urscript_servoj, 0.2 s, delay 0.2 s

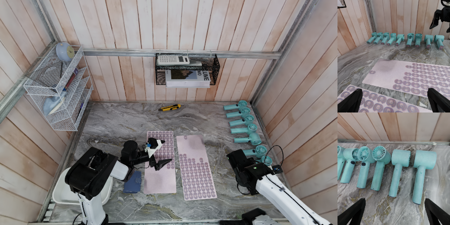R joints 18 59 37 -58 45 96, 193 -368 124, 32 -64 -70, -95 -22 -23, 94. L joints -23 107 31 65 47 12, 318 33 118, 32 -94 -13, -95 -31 -6, 94. Camera -93 48 896, 64 -3 -76, -2 -100 3
servoj([0.3082, 1.0283, 0.6373, -1.0132, 0.7910, 1.6708]) # right
rq_move(1) # right
servoj([-0.4035, 1.8701, 0.5428, 1.1311, 0.8193, 0.2047]) # left
rq_move(1) # left

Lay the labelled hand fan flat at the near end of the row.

servoj([0.3170, 1.0198, 0.6498, -1.0263, 0.8082, 1.6814]) # right
rq_move(0) # right
rq_move(0) # left
